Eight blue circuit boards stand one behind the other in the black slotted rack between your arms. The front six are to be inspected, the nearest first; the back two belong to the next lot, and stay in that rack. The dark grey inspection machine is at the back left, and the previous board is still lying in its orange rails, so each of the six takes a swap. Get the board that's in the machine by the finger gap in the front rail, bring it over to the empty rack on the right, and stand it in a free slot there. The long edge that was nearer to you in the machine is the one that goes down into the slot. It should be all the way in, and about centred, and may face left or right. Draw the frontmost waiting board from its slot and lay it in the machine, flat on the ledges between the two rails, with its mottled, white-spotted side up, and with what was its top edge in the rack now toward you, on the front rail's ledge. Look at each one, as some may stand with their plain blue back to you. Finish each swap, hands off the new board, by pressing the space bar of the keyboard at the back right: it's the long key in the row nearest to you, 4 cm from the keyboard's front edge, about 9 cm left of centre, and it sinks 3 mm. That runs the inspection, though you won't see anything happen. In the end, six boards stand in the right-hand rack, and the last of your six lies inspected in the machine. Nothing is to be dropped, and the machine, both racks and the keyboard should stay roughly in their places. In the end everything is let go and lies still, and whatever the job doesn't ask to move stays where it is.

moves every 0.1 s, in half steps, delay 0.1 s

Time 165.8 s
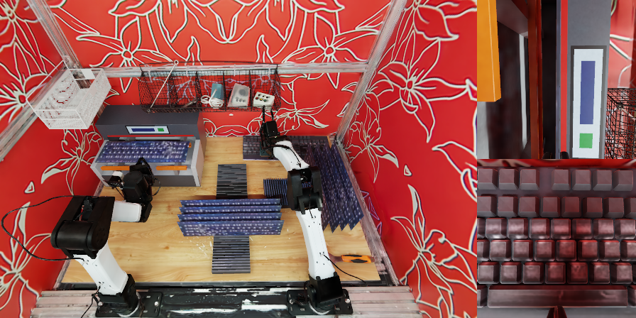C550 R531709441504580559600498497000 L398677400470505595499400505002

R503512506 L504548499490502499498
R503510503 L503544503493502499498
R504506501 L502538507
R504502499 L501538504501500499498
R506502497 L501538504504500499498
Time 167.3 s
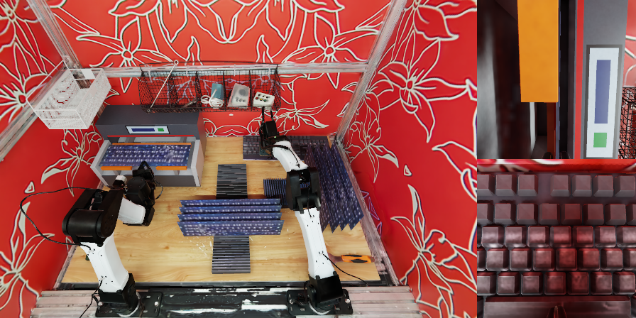C550 R531711442505580559600497497000 L398683401470502596499400502002

L501516501
L501516501
L501516501
L501514501496500499535
L501510501496500499535
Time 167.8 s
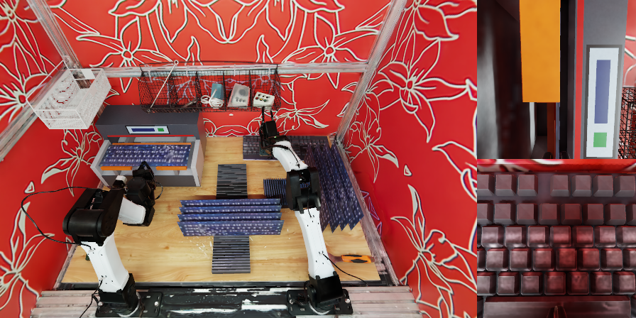C550 R531711442505580559600497497000 L398683401470501596499400501014

L500506489497500500522
L500504477497500500500
R501506499 L499502460500498500500
R501510499 L498498448503498500500
R501514499 L496496443
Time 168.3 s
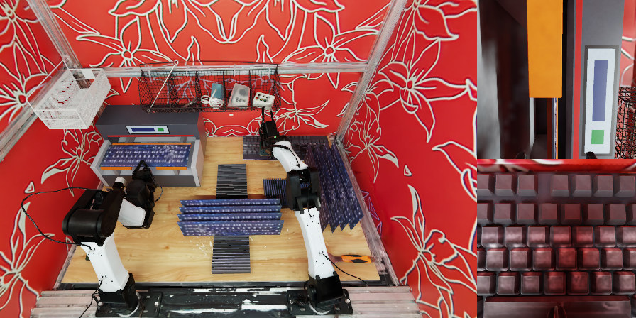C550 R531711442505581559600497497000 L398683396470500596499400500036

R501514499 L497496445
R501514501 L498498462
R500512503 L500496477
R499508504 L501496490
R499504504 L500500492
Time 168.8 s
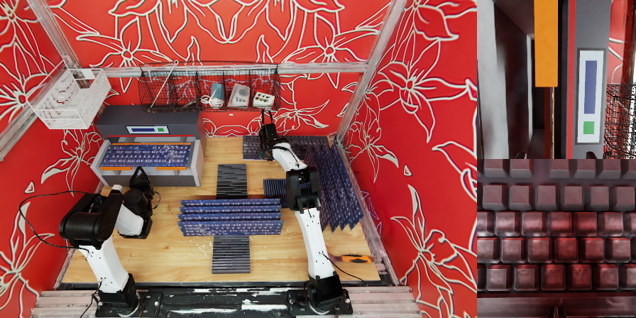C550 R531715441505582557600496497000 L398682391470497595499400496036

R500508503 L500504492
R500512503 L500506492494498500500
R500516503 L500506494494498500500
R499520501 L500510497493498502500
R500502503 L499518513492498500500
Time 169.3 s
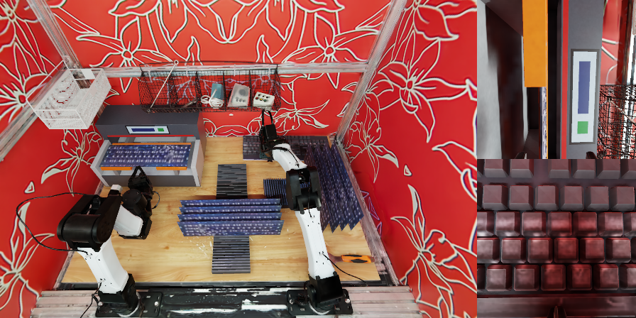C550 R531715441505581559600496497000 L398681390470497595499400496036

R500484503 L499520527490498502500
R499464496 L499514541493498502500
R498446490 L501510551
R500444492 L501518540
R498436482 L501520534494500500500
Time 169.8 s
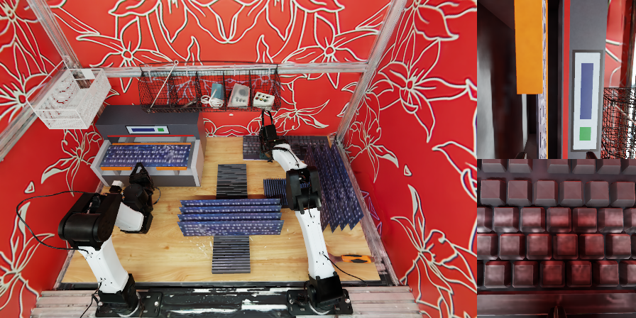C550 R532715440506582557600495497000 L398681395469497595499400497036

R498428476506500503500 L501518531
R497424472507500504500 L501512534
R494422480510500504500 L501512531499500501500
R490428487513500504500 L502514521
R490436490513500504500 L502518516
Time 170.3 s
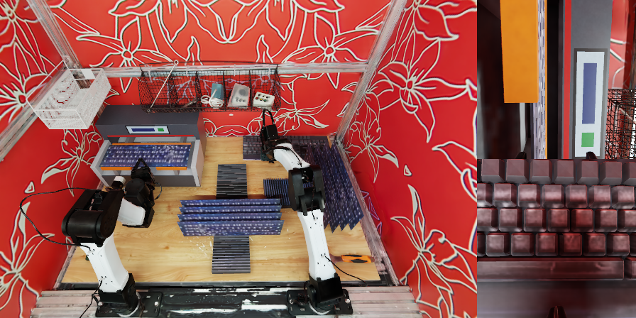C550 R532712434506584555600495497000 L398681399469498595499400497036

R491442492513500504500 L502514510
R493440493513500504500 L502512510
R494436494514500505500 L502512510
R494434500516500504500 L502512510
R492436506516500504500 L503508508
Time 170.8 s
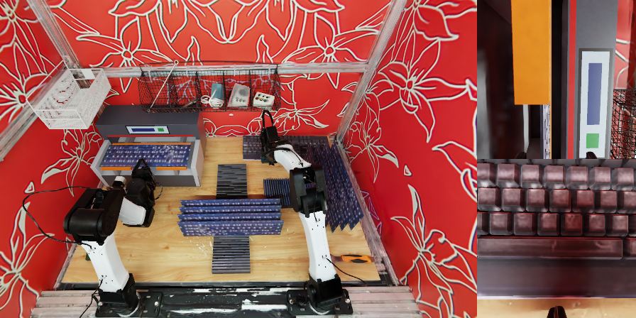C550 R532712430506584553600494498000 L398683400469499595499400498036

R492440511516500504500 L501500504
R493444510514500505500 L500496503
R493444510514502505500
R495446509513502504500
R495450509513502504500
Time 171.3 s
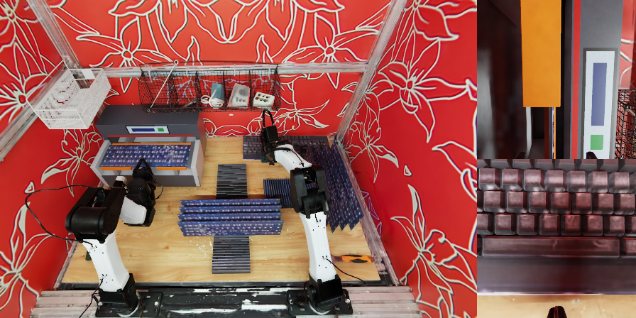C550 R532707431505582557600496497000 L398683401469499595499400498036

R496464507509500503500
R497486503
R500506500
R500512497
R500512497
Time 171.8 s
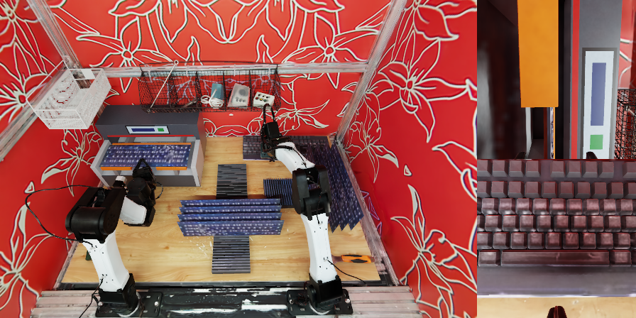C550 R531703432504580560600497497000 L398683401469498595499400498036

R500512497
R500512497
R500512497
R500510497
R500510497
R500510497
R500510497
R500510497
R500510497
R501510499
R501510499
R500510497
R501508499
R500508500
R500508500
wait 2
R499494501
R499494501
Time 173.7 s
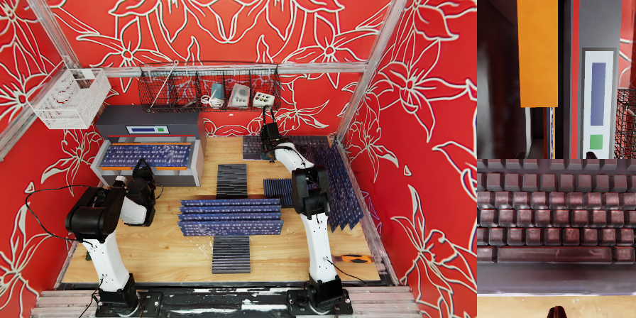C550 R531704431505581558600497497000 L398683401469498595499400498036

R499494501501500501537 L500500500500500500464
R499494501501500501537 L500500500500500500464
R499494501501500501524 L500500500500500500486
R499494501 L500496500
R499494501 L500496500
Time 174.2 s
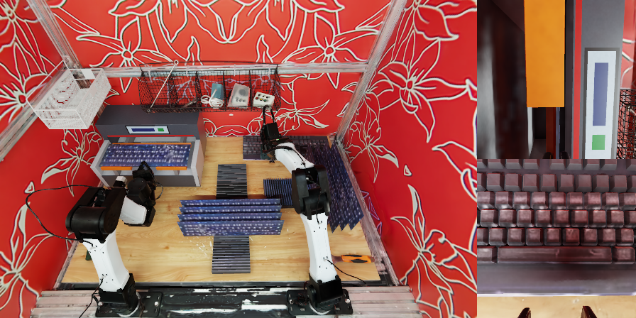C550 R531704431504581558600497497036 L398683401469499595499400499002

R499494501 L500496500
R499494501 L500496500
R499494501 L500496500
R499494501 L500496500
R500494500
R501494501 L500482497
R501494501 L500466494
R501496501 L501448490504500499498
R501496501 L501432487507502498498
R489468503506498508500 L515412464520510494498
R477442503512496517500 L527406443529518490498
R474446484509494525500 L538448429518526490498
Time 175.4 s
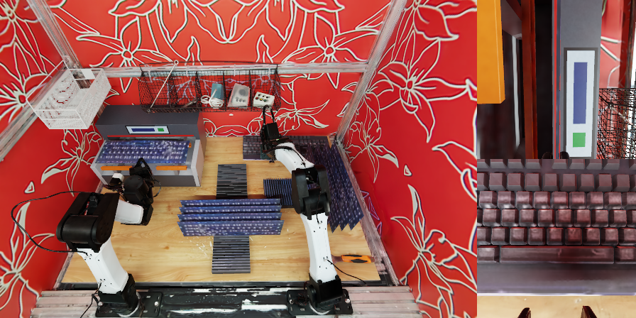C550 R530704431501581558600501498036 L399674395472496596498400495002

R475452465509494531500 L544478426510532490498
R478466454506494534500 L549502428503536491498
R484474473508496527500 L540498453504528493498
R482480464503494531500 L544480457504532493498
R485480449501494537500 L553464454504540493498
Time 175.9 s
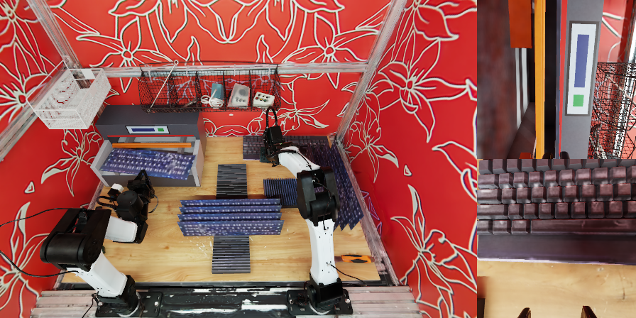C550 R525702420485581557598517501036 L406677384488501599496400500002

R490480449499496533500 L547462454503536494498
R488454452499496538500 L554456455503542494498
R482436455502494544500 L559460456499546496498
R485444464502494535500 L546476464496538496498
R484434462504494540500 L556468462500542497498
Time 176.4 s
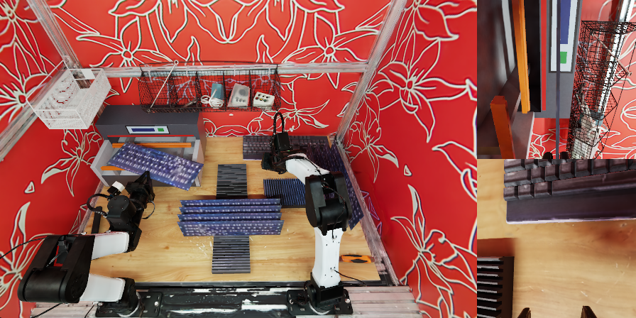C550 R523696409467578553592538502036 L415667377512497599495400497002

R479428461502492544500 L563470461500546497498
R478424448498490551500 L576464456501552499498
R476416447498490554500 L581454456504556499498
R475414445500488555500 L586458463503558500498
R472418443498488557500 L587460470501560499498
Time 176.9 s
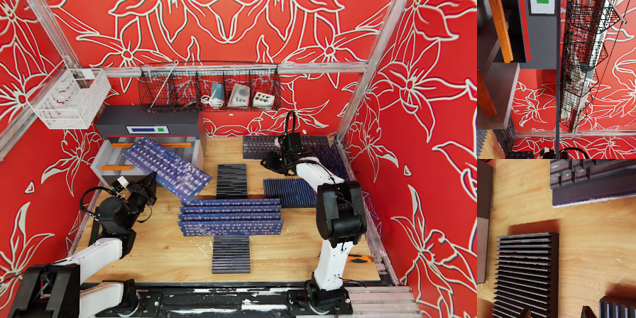C550 R521685401446568550579561503036 L426662371538497593496400498002

R473418444498486557500 L589450477503560500498
R473414444498486557500 L589444477503560500498
R475408445498486557500 L590446478503560500498
R475404443498486557500 L590454481500562500498
R475402443498484557500 L587466487496560501498
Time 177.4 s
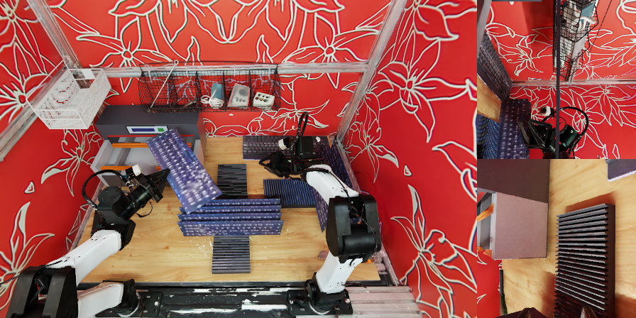C550 R517671390425548545555584503036 L441654369567496574497400497002

R475400443498484557500 L586470488494560503498
R482426461499486541500 L561476486496544501498
R484422462501486540500 L561478486497544503498
R484418462501486542500 L563480489497544503498
R489434468502488532500 L554480493499536501498
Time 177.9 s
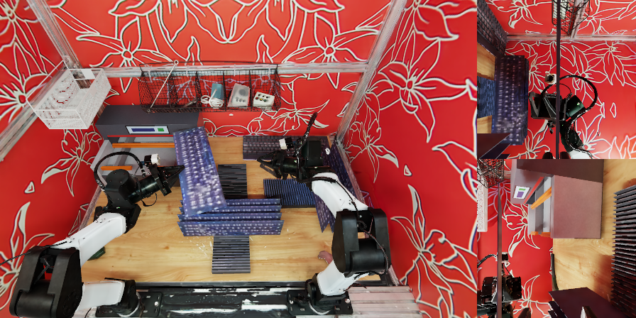C550 R513656381411525537527596501036 L455651370587499550498400502002

R487426465504488534500 L559476499500534503498
R485422464504490537500 L565474504503534503498
R477426458501492540500 L578480503501530501498
R472426460502494541500 L581494494501522501498
R450444468503494528500 L552500486500514500498
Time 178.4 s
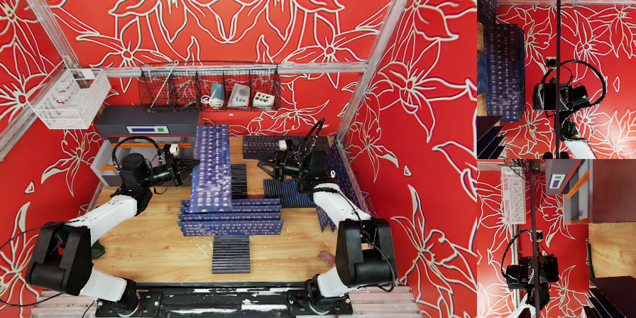C550 R511648376407508535508600497036 L468649371594500534500400501002

R437466473505494518500 L525496494
R453476485507498510500 L504486501
R462484497506504506500 L497482506
R465490505506506503500 L497480506
R462494505506506503500 L499482504
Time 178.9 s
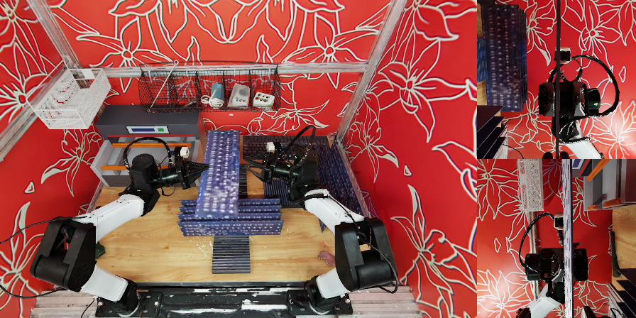C550 R499644371404502529501600496036 L472650370595501530500400502002

R470494508507504501500 L497484503
R479496510506506500500 L496492501
R482496513506506500500 L497494500
R479496510506504500500 L497494500
R479496510506502500500 L500494500
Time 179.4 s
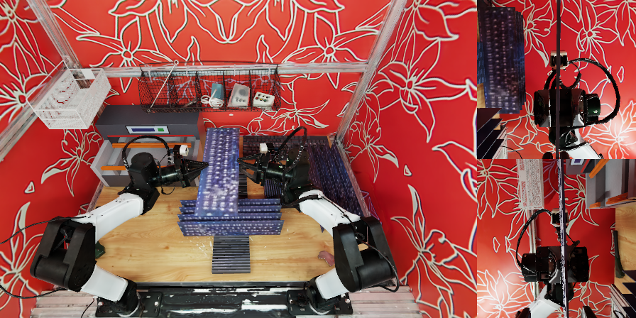C550 R495644370404501529500600496036 L472649370595500530500400501002

R480494512506502500500 L500496500
R482490513507502501500
R480490512507502501500
R486490512507504501500
R492490511507504501500
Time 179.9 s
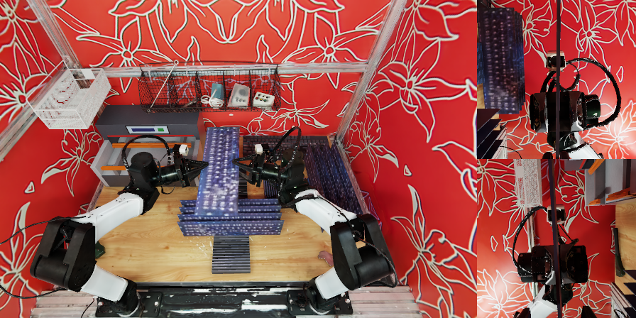C550 R491645369404502527501600495036 L472649370595500530500400501002

R497488514507504501500
R499488513507504501500
R499488513507504501500
R499488513507504501500
R499488510507504501500
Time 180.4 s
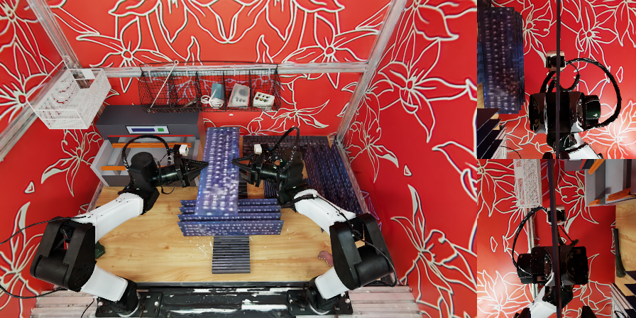C550 R491645370404502528500600496036 L472648370595500530500400501002

R499492507506502500500
R499496504
hold
hold
hold
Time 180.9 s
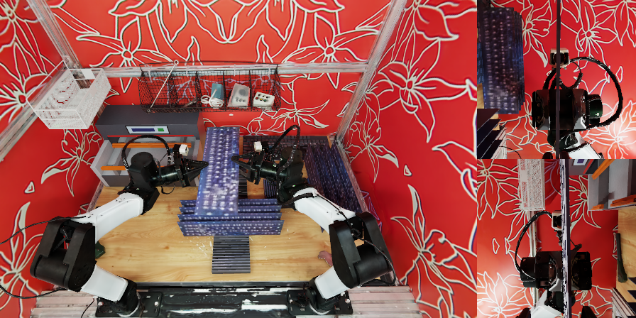C550 R491643371404501529500600498036 L472648370595500530500400501002

hold
R499508499504500499464
R499514499506500500464
R499516499506500500484
R501510496 L503508497
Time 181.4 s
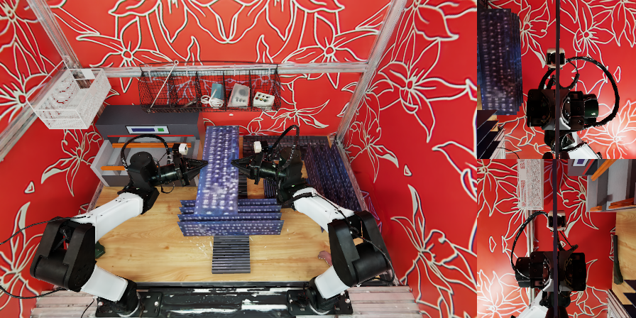C550 R491644371404501529501600501002 L471647371595499531499400500002

R501510496 L503508497
R501510496 L503508497
R501510496 L503508497
R501510496 L503508497
R501508496 L500506497
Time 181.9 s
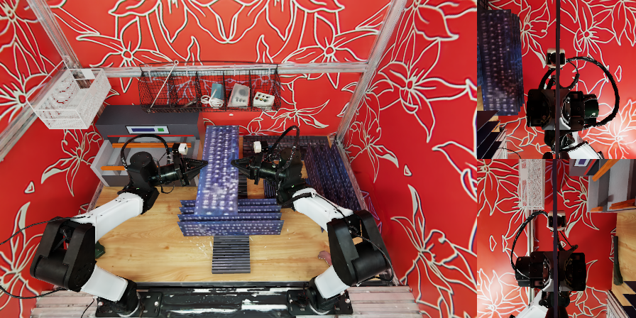C550 R491645371404500529501600502002 L471648370595499530500400499002

R500506497 L499506499
R500504497 L499504499
hold
hold
hold
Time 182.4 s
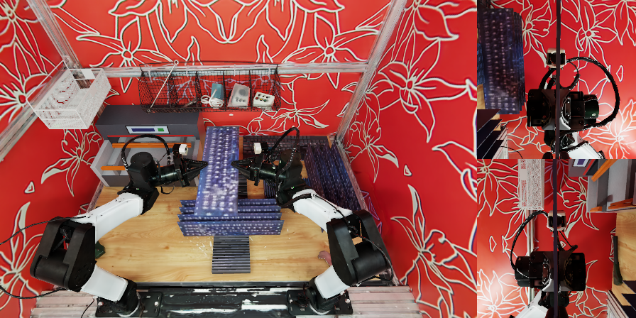C550 R491645371405500530500600502002 L472648370595500530500400500002

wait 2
L500498500497498500526
L500498500497498500526
L499500501500498500518
L500506503
L501510504
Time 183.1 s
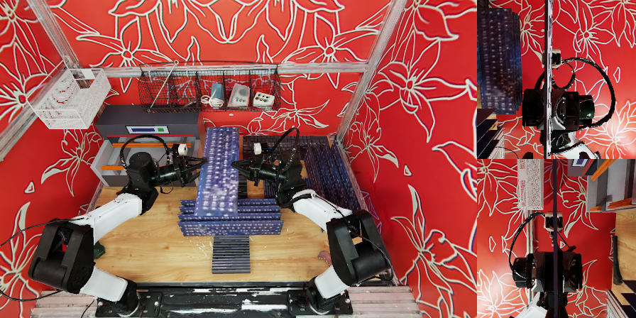C550 R491646371405500530501600501002 L471647370595499531499400501027

L500510503
L484508496500504503500
L469508492500508503500
R515500495500496500498 L449524487503510508500
R532502489500492497498 L433538483506512517500
R555518492496496487498 L453534471516518524500
R574532499493500479498 L477524464525524529500
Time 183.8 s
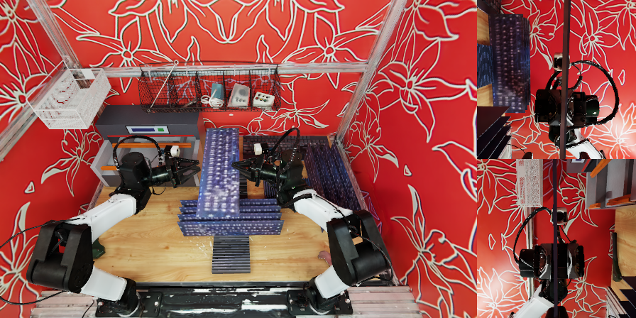C550 R495648371404504529504600499002 L461653370595507530507400500027

R556522493495500482498 L498510465523524522500
R548508491500498480498 L508500466529526522500
R542494491501496479498 L515500462530526523500
R546480489505496474498 L522502457535530528500
R552472489507498473498 L527504451537532530500
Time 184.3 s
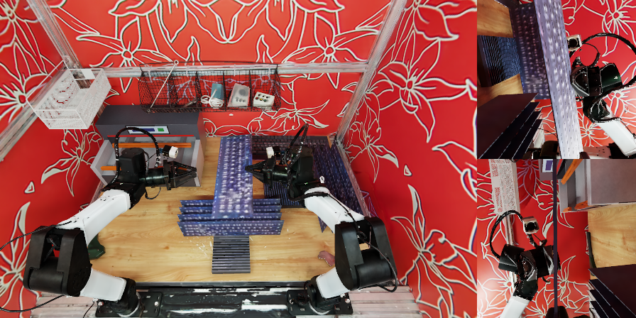C550 R504653373406517531516599494002 L462655367596517522521403486027

R549478483506496470498 L531506447537534530500
R549488481502496469498 L531512447537532533500
R552494481499496466498 L532516453536532535500
R556498482498496465498 L532518456535532536500
R560504483495496459498 L530522460532532536500
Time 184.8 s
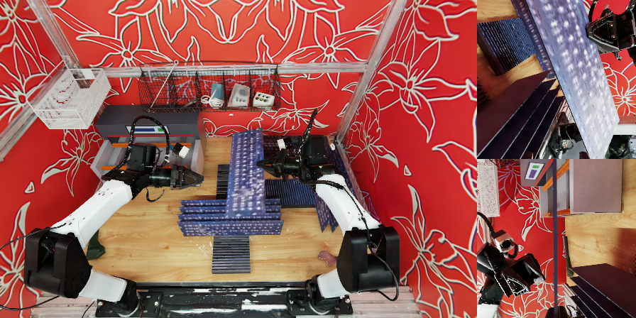C550 R513648373411533533535594499002 L469654358594533509533416458027

R565514485492496456498 L527530460530532538500
R572518483488496452498 L525532463528532538500
R579516481488496449498 L525528463528532538500
R580512483488496449498 L523524467528534538500
R583512483488494449498 L522524466528534538500
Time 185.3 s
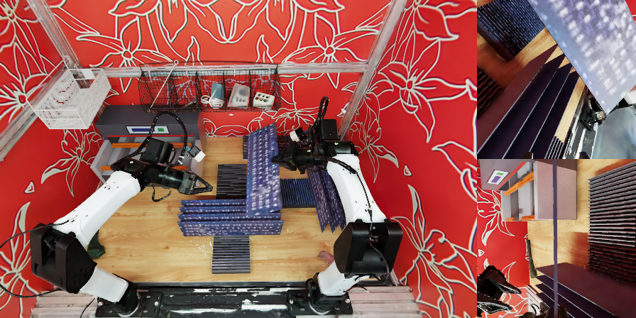C550 R527647376426558534561579499002 L476657351585552500540435435027

R583514486486494448498 L519526468526534536500
R585516487486494448498 L518526467525534538500
R583518491488494446498 L516526469525534538500
R582520493490494446498 L515524470526534539500
R581526500493496446498 L512524473526534539500
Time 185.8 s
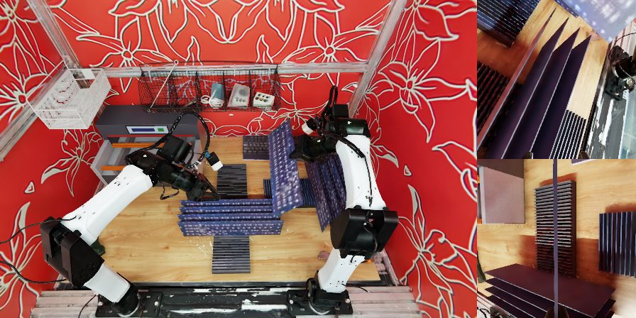C550 R541648379448579533584555500002 L482660345571570495535458417027

R579532507495498448498 L511526474525534538500
R577540513496502446498 L509528476525534538500
R575544520499502446498 L509530476523534539500
R570550523502504446498 L508530477523534539500
R566558527503504445498 L507528481525532541500
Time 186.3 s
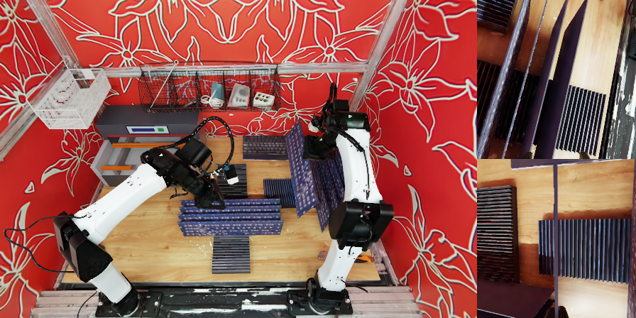C550 R555656383477591534597524500002 L487663340553585495522481404027

R550572526502502449498 L508530486526532539500
R537566525505500455498 L511530491525532538500
R527538521508500469498 L506524497518522528500
R523524511508500480498 L506532497510516518500
R518516504508500489498 L506536494504512513500
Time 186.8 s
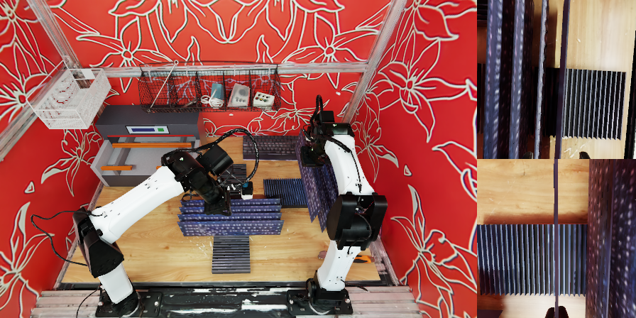C550 R560671387498595532600501501002 L490667337536593502507499400027

R514520494504500493498 L510540493503512508500
R510510490 L513536493500510506500
R511500491 L510534493497506506500
R511496491504502499498 L504532496496504504500
R511496488 L500534494494504506500
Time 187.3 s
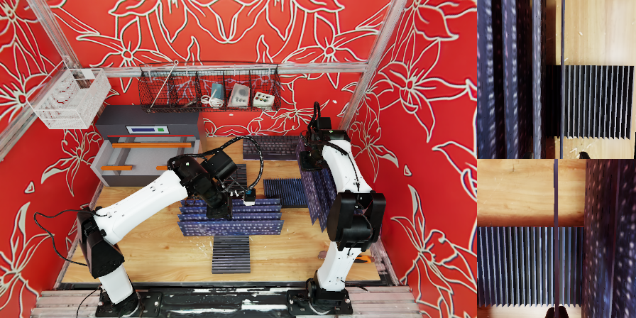C550 R561678387500595531600499502002 L491671337533594502504501400027

R510498487 L498536493494504506500
R510500484 L500530494496502504500
R511498486501502499498 L498530493494502503500
R511494488 L498526493494502503500
R511490488 L501516493
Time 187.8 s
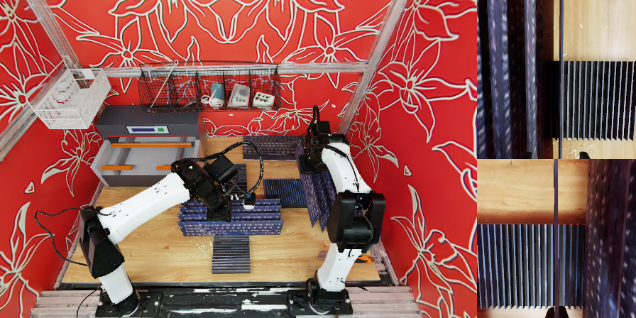C550 R561681386500595530600499502002 L490676336531595501503500400027

R511488488 L503508494
R511484488 L503506494
R511482488 L503506494
R511482488 L501506493
R511482488 L501506493
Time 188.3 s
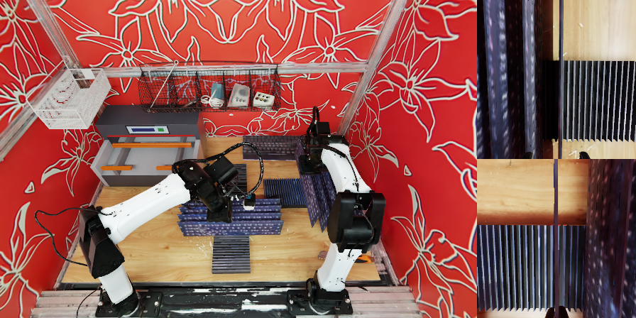C550 R561682386500595531600499502002 L490676336531595501503500400027

R510484490 L501506493
R505492491 L500506494
R503502491 L500506494
R500506492 L500506494
R500506494 L500504494
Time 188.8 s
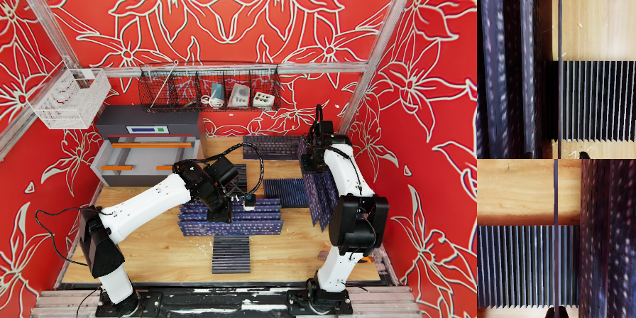C550 R562679385501595533600499501002 L490677336531595500503500400027

R500502497 L500502497
hold
hold
hold
hold
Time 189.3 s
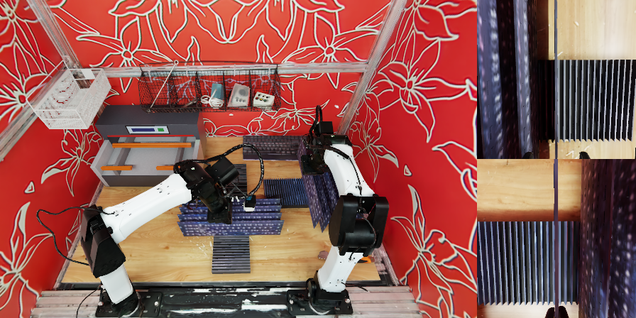C550 R562680384501595531600499501002 L490677335531595499502498400027

hold
R503506503 L504506504503500497490
R504512504 L509514505503500494490
R503518503 L509524505503500494494
R501526501 L507526507504500496500
R500520503 L507520507504500496500
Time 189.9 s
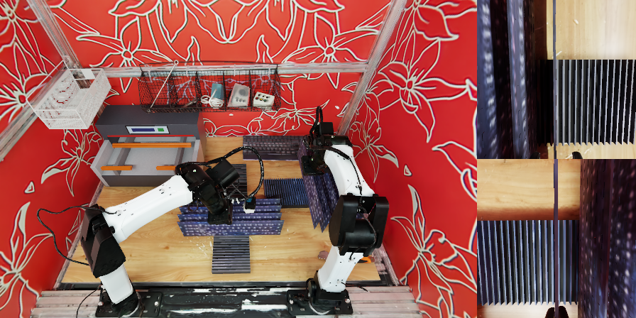C550 R563682384501595530600499501002 L490681335530595498502497400018

R499510507 L507516507506500494500
R499500510 L506512506504500496500
R500498511 L504512504
R500498508 L504508504
R499500507 L501512501
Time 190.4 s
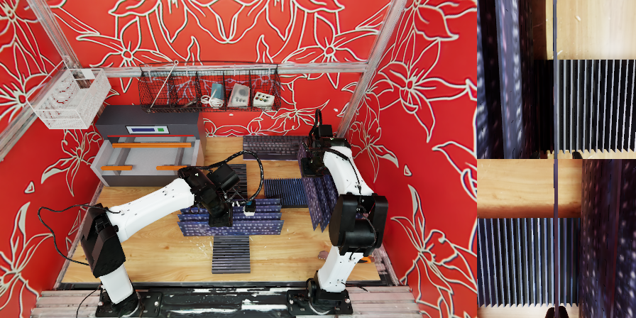C550 R563683384501595531600499501002 L490686335530595498502497400018

R500500506 L501508501
L503500503
L506492506504500496500
L504490504504500496500
L504490504
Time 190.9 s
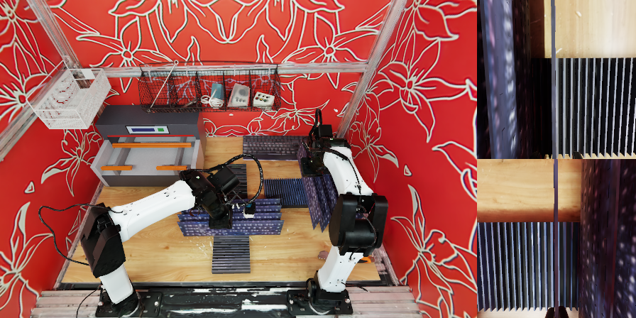C550 R563683385501595532600498501002 L490688335530595498502497400018

L504490504
L504490504
L504490504
L503490503
L501490504
L501492501
L500492500
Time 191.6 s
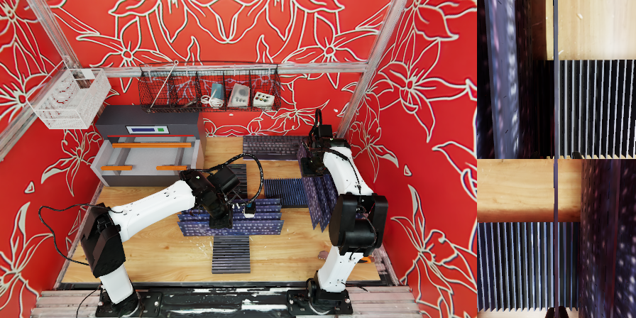C550 R563683385501595532600498501002 L490688335531595498502498400018

L499492501
L499494501
hold
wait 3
R500506497
R499514496
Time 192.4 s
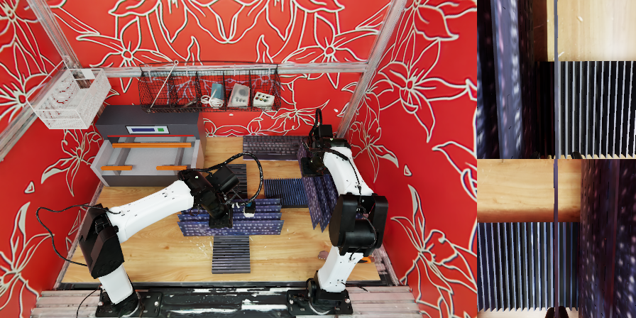C550 R563683384501595531600498501002 L490686335532595499502498400018

R500518497
R499518501
R500512506
R500510506
R500512506
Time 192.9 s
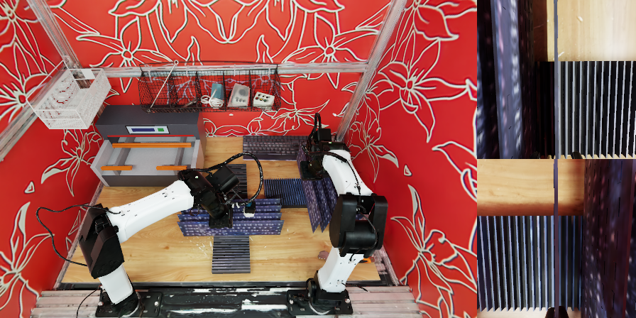C550 R563687383501595530600499501002 L490686335532595499502498400018

R500510506
R500506506
R502504507
R502506507
R500506508
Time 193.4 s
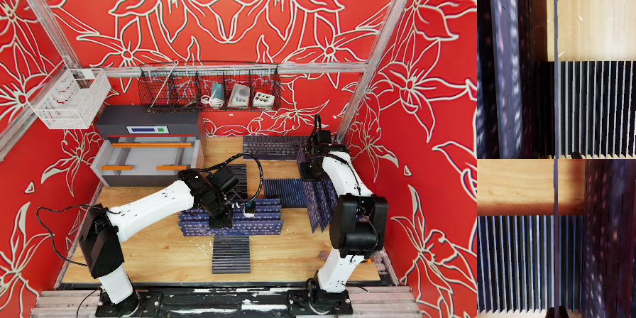C550 R563687383501595531600499501002 L490686335532595499502498400018

R500506508
R502506507
R502506507
R502504507
R500506506
R500504506
R500504506
R500504506500502500514 L500500497500500500482
R500504506500500500514 L500500497500500500482
R500490492493500499511 L500500497503498500500
R498482470482500502500
R499460466480502500500 L493492493501500501500
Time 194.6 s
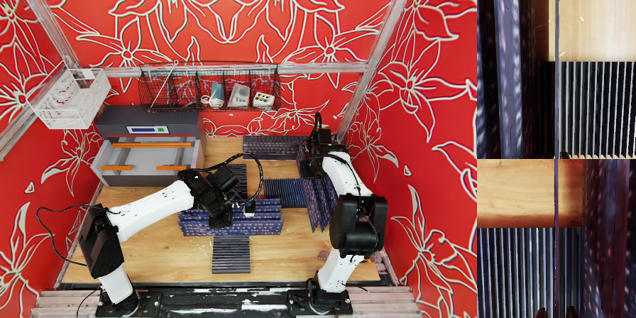C550 R563686385501594534600498501015 L490686335532595500503499400002

R498442468483502500500 L490484490499500504500
R490440490492504500500 L486470486497502506498
R480448512497508500500 L483456483496502507498
R476460522500510500500 L483448483496502507498
R460488528499508501500 L493438485496500501498
